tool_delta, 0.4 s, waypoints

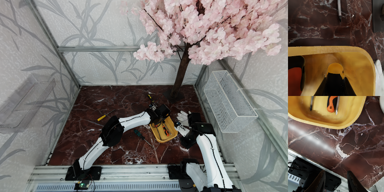R 245 755 266, -6 99 11, 83 -2 56, 36. L 126 842 489, 29 81 51, 80 -50 34, 25. Camera 884, 0 77 64, 100 0 0

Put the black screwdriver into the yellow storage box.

R500500500500500500499 L495497504500501500513
